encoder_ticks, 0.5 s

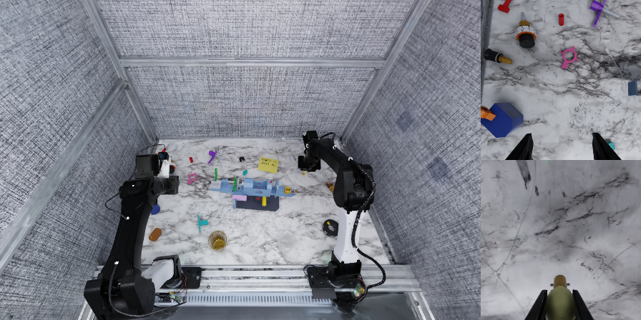R joints 5 125 102 -54 5 12, 469 -275 63, 23 -7 -97, -14 -99 4, 21. L joints 7 64 62 -53 4 6, 289 328 216, 59 0 -80, 0 -100 0, 54. Camera -132 55 878, 63 0 -78, 0 -100 0
2106,3467,3203,1430,2102,2189,21,2131,2776,2758,1449,2093,2111,54

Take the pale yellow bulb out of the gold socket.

2103,3477,3166,1480,2095,2191,9,2131,2776,2758,1449,2093,2111,54
